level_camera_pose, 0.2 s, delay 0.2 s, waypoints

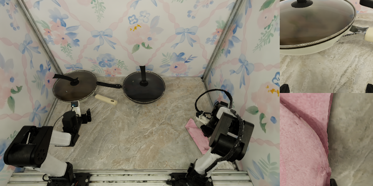R 398 836 375, 0 100 -1, 91 0 41, 8. L -365 784 505, -12 37 92, 99 6 10, 93. Camera 875, 0 77 64, 100 0 0
R599709344500600499591500541008 L409696376488537592599506510093

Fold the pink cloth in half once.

R599700345500600500591500541053
